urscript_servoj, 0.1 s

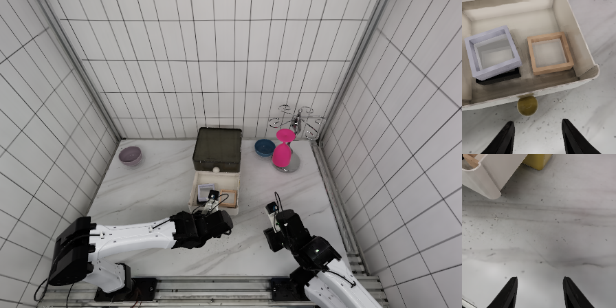R joints 32 32 29 -48 4 5, 171 -212 125, 56 26 -79, 43 -90 0, 50. L joints -70 89 62 -37 -35 -47, 210 2 146, 65 -16 -74, -26 -97 -2, 50. Camera -127 -62 902, 65 0 -76, 0 -100 0
servoj([0.5577, 0.5613, 0.5044, -0.8422, 0.0733, 0.0885]) # right
rq_move(117) # right
servoj([-1.2215, 1.5522, 1.0782, -0.6394, -0.6144, -0.8207]) # left
rq_move(116) # left

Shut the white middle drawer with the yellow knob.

rq_move(116) # right
servoj([-1.2764, 1.5781, 1.0282, -0.6278, -0.7732, -1.0623]) # left
rq_move(117) # left
